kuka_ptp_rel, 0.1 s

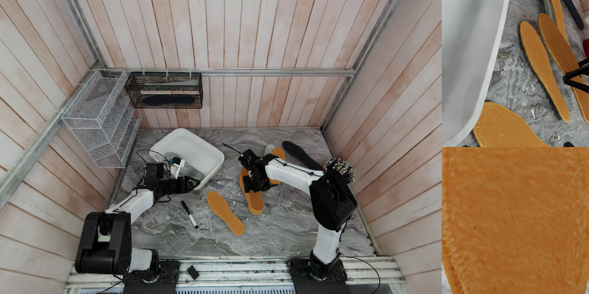R joints 36 108 76 -50 6 28, 314 -102 65, 17 0 -99, 12 -99 2, 60. L joints -3 81 37 -5 49 -14, 310 162 126, 40 -77 -49, -32 -62 71, 55. Camera -122 49 892, 64 0 -77, -1 -100 0

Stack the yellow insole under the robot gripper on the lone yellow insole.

R: PTP_REL {A1 -0.06, A2 0.06, A3 0.15, A4 -0.14, A5 -0.04, A6 -0.11}
R: GRIP(19.3)
L: PTP_REL {A1 -1.30, A2 0.01, A3 -2.92, A4 7.18, A5 -0.91, A6 -6.95}
L: GRIP(54.6)
